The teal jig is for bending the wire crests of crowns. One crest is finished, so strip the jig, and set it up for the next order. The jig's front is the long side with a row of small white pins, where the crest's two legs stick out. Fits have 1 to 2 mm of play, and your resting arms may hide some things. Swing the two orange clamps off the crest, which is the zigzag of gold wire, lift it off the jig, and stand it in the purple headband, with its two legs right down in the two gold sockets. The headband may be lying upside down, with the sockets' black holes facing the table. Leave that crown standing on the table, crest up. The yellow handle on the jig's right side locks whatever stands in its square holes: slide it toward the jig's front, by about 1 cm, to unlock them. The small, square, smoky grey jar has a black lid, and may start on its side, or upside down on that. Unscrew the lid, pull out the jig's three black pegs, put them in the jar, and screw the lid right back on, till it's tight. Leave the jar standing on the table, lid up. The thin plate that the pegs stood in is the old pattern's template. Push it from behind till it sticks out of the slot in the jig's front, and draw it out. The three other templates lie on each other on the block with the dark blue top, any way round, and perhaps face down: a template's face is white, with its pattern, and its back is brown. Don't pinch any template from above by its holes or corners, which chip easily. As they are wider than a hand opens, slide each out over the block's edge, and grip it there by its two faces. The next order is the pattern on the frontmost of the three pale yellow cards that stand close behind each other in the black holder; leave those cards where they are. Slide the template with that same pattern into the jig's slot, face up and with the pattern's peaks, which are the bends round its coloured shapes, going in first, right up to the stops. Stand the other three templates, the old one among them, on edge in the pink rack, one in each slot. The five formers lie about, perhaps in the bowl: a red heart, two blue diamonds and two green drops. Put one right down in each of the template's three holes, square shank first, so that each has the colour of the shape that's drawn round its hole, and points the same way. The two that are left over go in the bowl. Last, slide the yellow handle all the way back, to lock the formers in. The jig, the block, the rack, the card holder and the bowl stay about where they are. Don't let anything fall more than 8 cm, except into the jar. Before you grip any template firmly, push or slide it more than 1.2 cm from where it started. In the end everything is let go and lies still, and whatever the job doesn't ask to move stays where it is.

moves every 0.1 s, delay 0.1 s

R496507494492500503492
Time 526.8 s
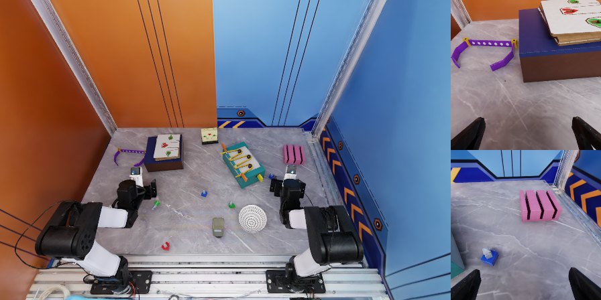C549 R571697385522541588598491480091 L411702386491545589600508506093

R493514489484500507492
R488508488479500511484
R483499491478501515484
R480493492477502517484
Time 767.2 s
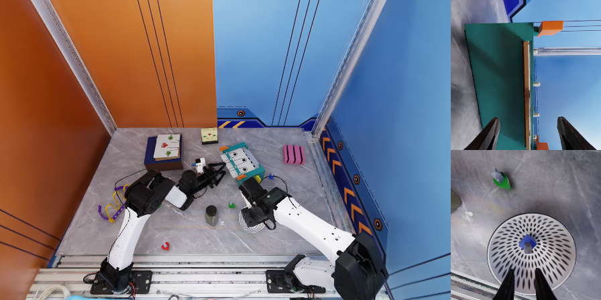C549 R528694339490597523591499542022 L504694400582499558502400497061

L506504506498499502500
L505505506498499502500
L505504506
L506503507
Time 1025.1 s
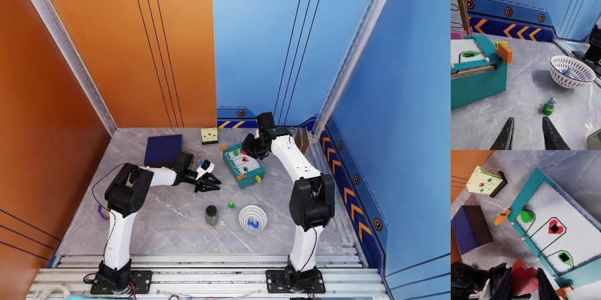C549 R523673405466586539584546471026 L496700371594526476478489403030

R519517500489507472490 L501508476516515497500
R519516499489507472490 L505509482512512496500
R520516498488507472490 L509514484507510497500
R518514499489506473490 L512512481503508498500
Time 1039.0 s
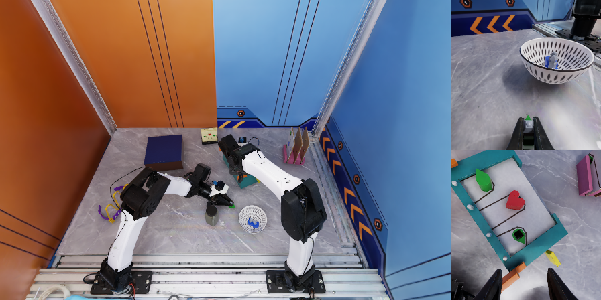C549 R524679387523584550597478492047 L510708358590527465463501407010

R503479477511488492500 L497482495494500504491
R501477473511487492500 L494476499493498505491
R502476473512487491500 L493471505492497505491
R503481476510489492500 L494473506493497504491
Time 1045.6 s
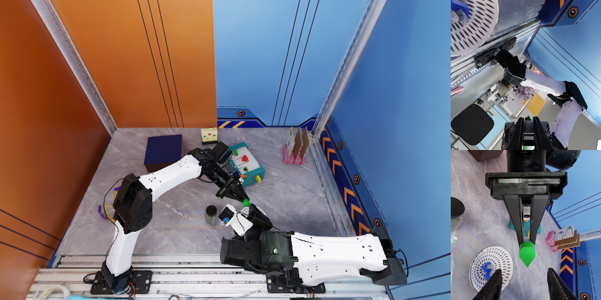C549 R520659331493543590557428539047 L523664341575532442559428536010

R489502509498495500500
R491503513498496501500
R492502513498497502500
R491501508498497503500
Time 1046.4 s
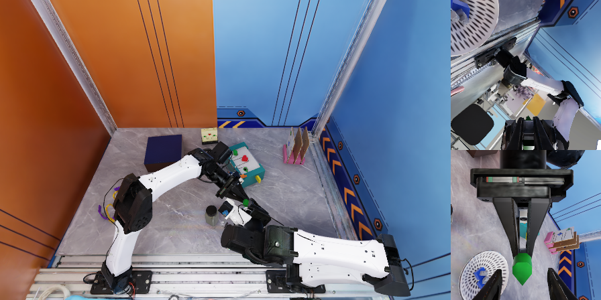C549 R521661337495544590556427539047 L523664341575532442559428536010

R492502504498497503500
R494503506498498503500
R495504506498498503500
R494502504498498504500
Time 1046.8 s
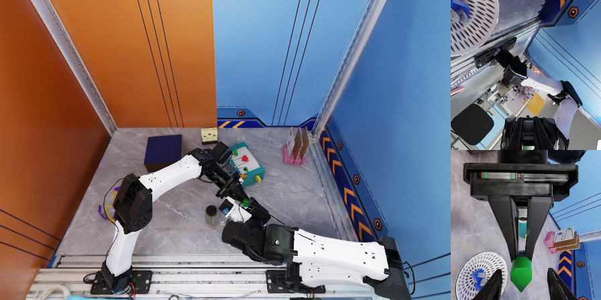C549 R522663339496544590555426539048 L523664341575532442559428536010

R492499502499497504500
R491498500499497504500
R492498500499497504500
R493499499498497504500
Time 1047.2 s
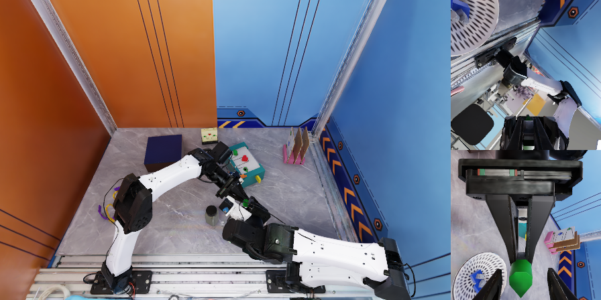C549 R521663340496544590555426539048 L523664341575532442559428536010

R493499499498497504500
R494499500499498503500
R496499500
R498499500
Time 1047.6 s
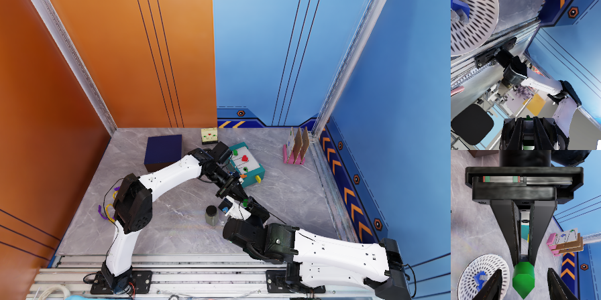C549 R520662340492545589556428541048 L523664341575532442559428536010

hold
hold
R500499500500500501492
R500499500500500500492
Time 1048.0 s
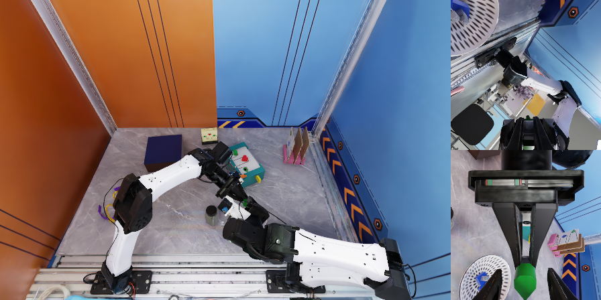C549 R519662340492545589557429541045 L523664341575532442559428536010

R500499500500500500484
R500500500500500500484
R500499500500500500484
R500499500500500500484
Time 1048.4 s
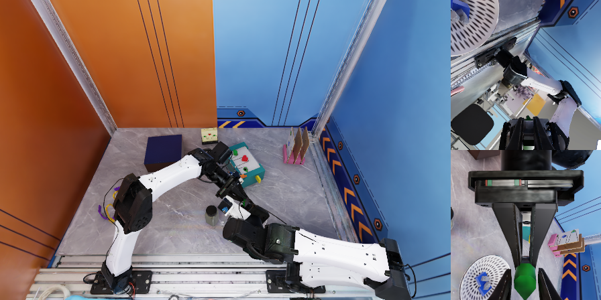C549 R519662340492545589557429541023 L523664341575532442559428536010

R500500500500500500486
R501499500500501500487
R501499500500501500488
R501499500500500500492
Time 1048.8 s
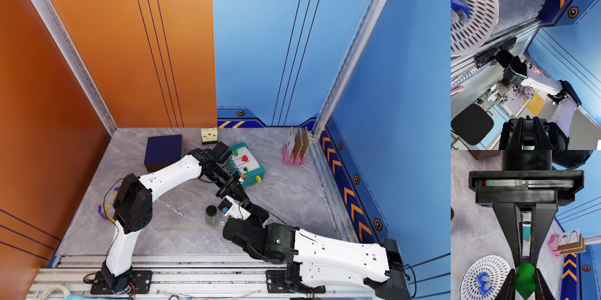C549 R519662340492545589557429542019 L523664341575532442559428536010

R501499500500500500492
R501499500500500500492
R501499500
R500499500
hold
L500501500500500500529
L500501500500500500529
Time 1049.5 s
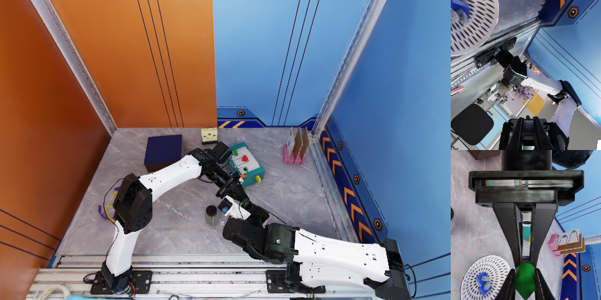C549 R519662340492545589557429542019 L523664341575532442559428536016

L500500500500500500521
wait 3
L497501497499501501500
L494502493498502502500
L489499499
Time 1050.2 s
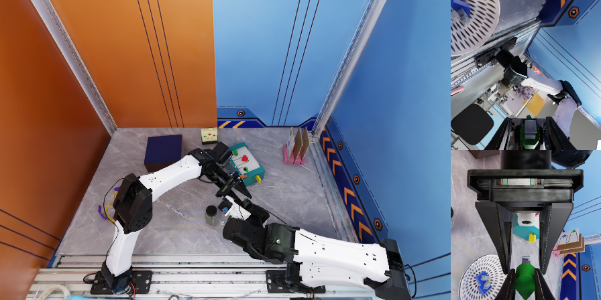C549 R520662340492545589557429542019 L522665340574533441560429536037

L486496506499501501500
L486493511
L487491512500499500500
L487491512500498499500
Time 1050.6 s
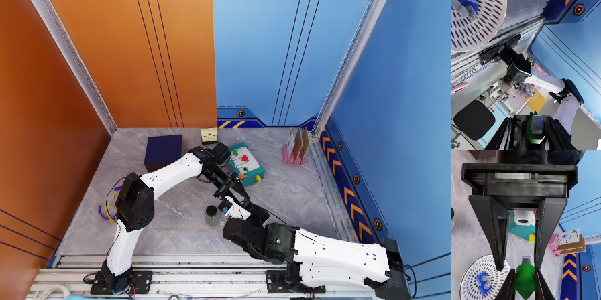C549 R519662340492546589557429542019 L519665342573533440561429536037

L490492509
L492492509
L493491509501499499500
L493491510
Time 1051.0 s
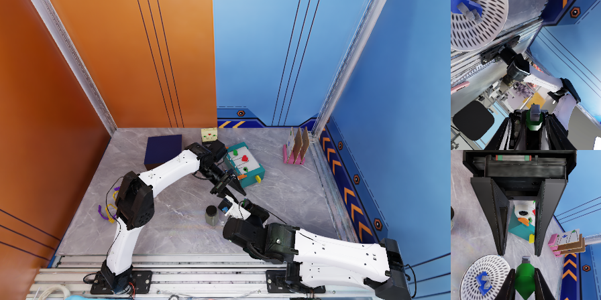C549 R519662340492546589557429542019 L517664344574532441560429536037

L492492509
L494493508
L495495505
L496495503
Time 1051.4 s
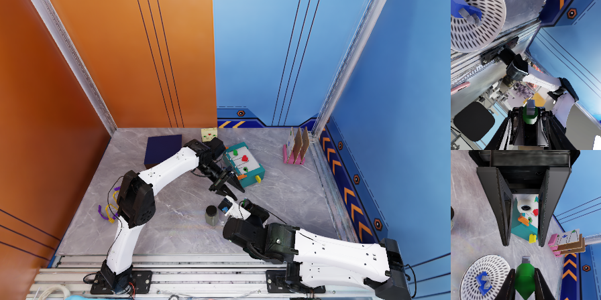C549 R519662340492546589557429542019 L516663345574533441560429536037

L497495503
L497495503
L497495504
L498496503
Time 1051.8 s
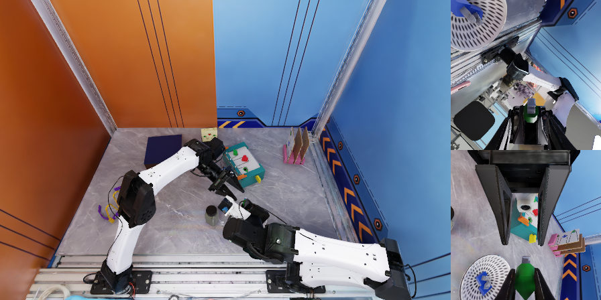C549 R519662340492546589557429542019 L516662346574533441560429536037

L498497502
hold
hold
hold
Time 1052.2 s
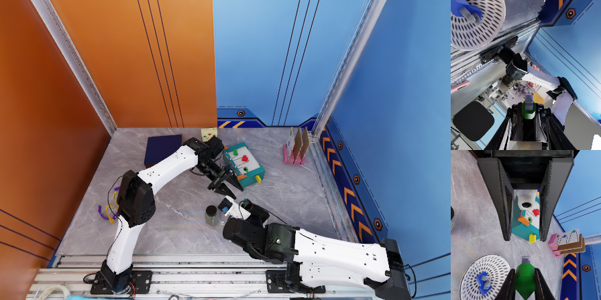C549 R519662340492546589557429542019 L515662346574532441560429537037

hold
hold
R496504506493499502490 L498504515502493504500
R492508512485497503490 L495509530503486508500
R491509510485496503490 L495509528504487508500
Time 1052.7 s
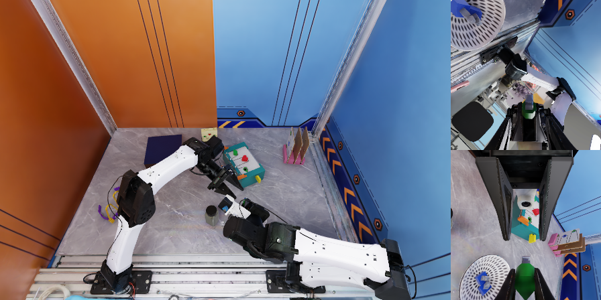C549 R520662342493549587559431543019 L515663349576533444559430539037

R489512517481497504490 L488507531505484511500
R492514524477499505490 L484501533506482511500
R496514534474503507490 L480500537506480513500
R497515534472503508490 L477499541507478513500
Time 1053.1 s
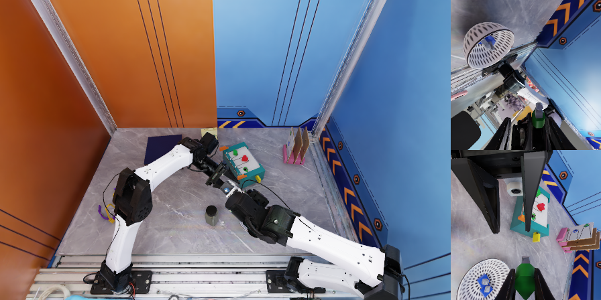C549 R521662352496562578566443549019 L511667360580541456560436549037

R493516517478499506490 L483497530506483510500
R494519515477499505490 L484498528506483510500
R496521517476500506490 L483499531506481511500
R500521527473505506490 L479499536506479512500
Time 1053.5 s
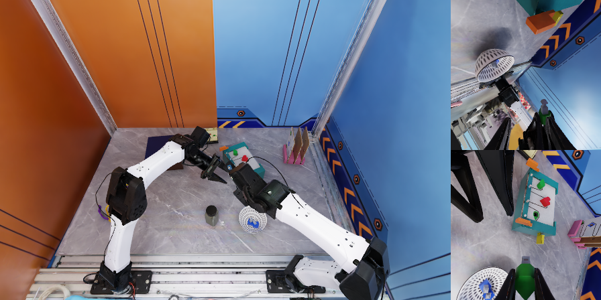C549 R522664363496576565572457554019 L507670370581549470557441557037

R501523529471506507490 L476498541507478513500
R499525526470505508490 L476496541507479512500
R500527523470506509490 L479494539508480511500
R500528522470506509490 L485490534508483508500
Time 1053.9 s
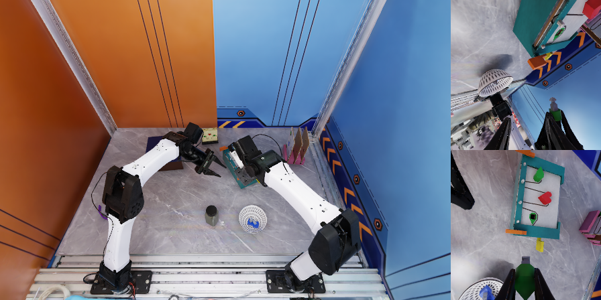C549 R524668380498589545581476553019 L499673382579560487551447567037

R500528520470506508490 L488491530508486507500
R499527520473506508490 L492490521507490505500
R499526517475506508490 L495491515507493503500
R498522503479504506490 L497494511505495503500
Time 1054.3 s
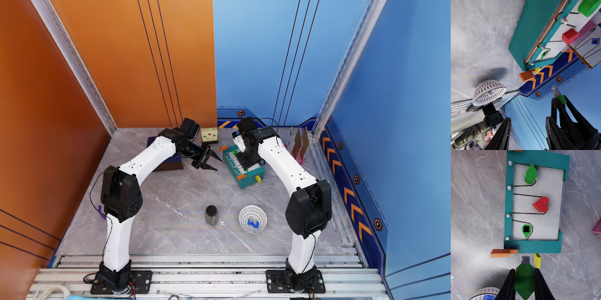C549 R525673392496595530586488550019 L497671386578562493549447569037

R497520500483503506490 L498495509505495502500
R496518499486502505490 L498494508505496502500
R495517504489502505490 L497495508505496502500
R497518505490503505490 L498495506504497502500
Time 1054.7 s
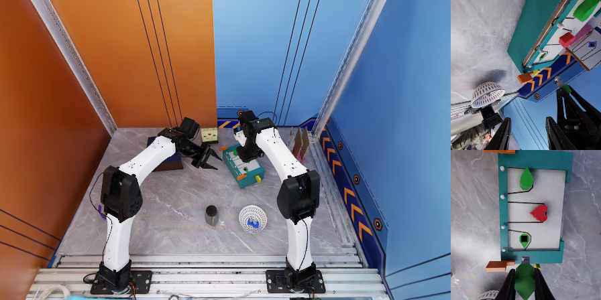C549 R525675397494597524587494548019 L497672387577564496548447570037

R498518501490502504490 L498494504504498501500
R497516497490502504490 L499493502503499500500
R497516494491501504490 L500493500
R497519491490501503490 L500493498
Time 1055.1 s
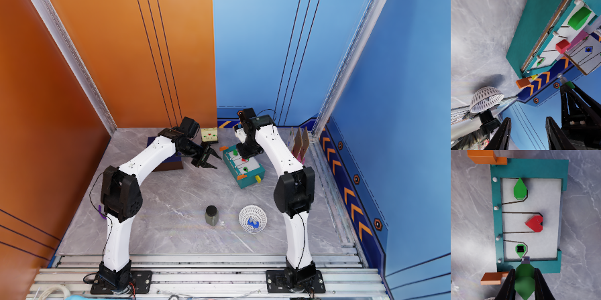C549 R525676401493597523588495547019 L496672389576565499547446569037

R498521490490501503490 L500494498
R498524490490501503490 L500497498
R498524489490501503490 L500501498
R498523489490500503490 L500503498
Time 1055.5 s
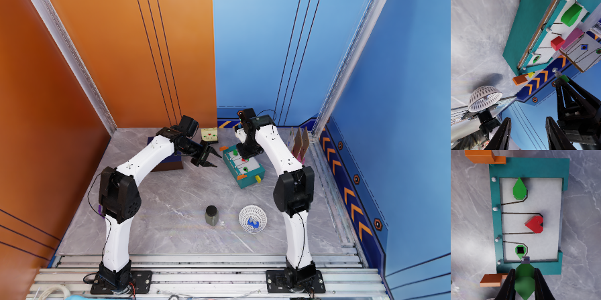C549 R525677401493597522589496546019 L496669389577564500547444568037

R498521489490500503490 L500504498
R497519490491500503490 L500503498
R497519490491500503490 L500502499
R497519490491500502490
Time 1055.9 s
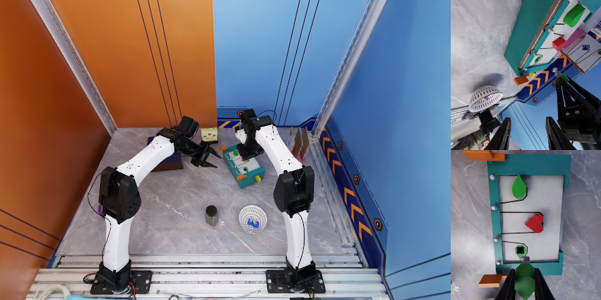C549 R525678401492597521589497546019 L496670389577564499547445569037

R497519490491500502490
R498518490492500502490
R499512491494500501490
R500504494496501501490
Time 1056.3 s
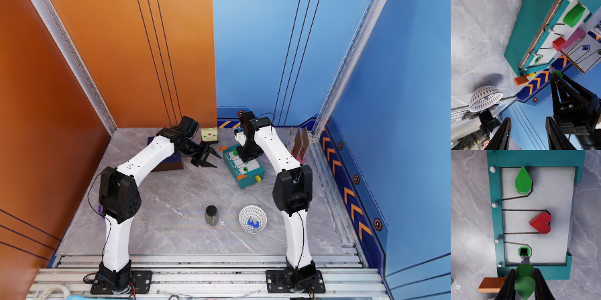C549 R525683398491598515589501546019 L496670389577564499547445569037

R500499498
hold
R500497501
R500496502
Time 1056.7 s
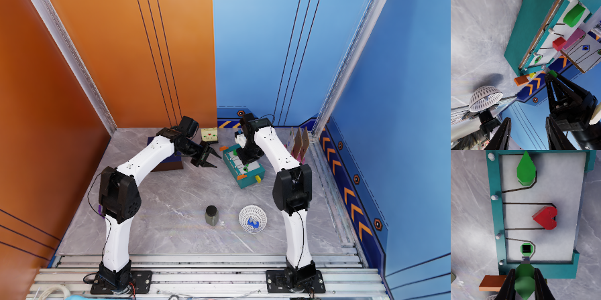C549 R525684397491599512589503546019 L496670389577564499547445569037

R500496503
R499497502
R500498502
hold
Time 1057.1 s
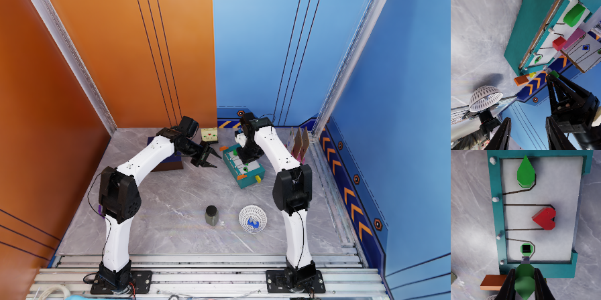C549 R525683398490599513589503546019 L496670389577564499547445569037

hold
R500503502
R500505503501500499490
R500508502
R499510501
R500513499
R500512498499500498490
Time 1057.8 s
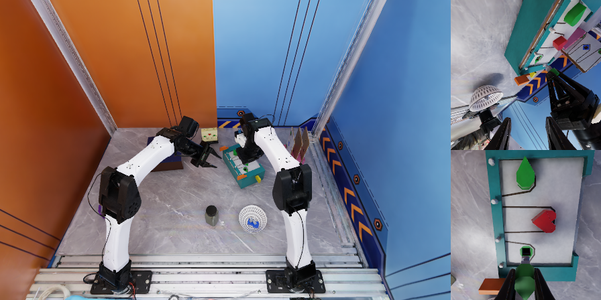C549 R525685398490599513589503545019 L496670388577564499547445569037

R500507499
R500503500
R500503500
R500503500
R500503500
R501503500
R501504500
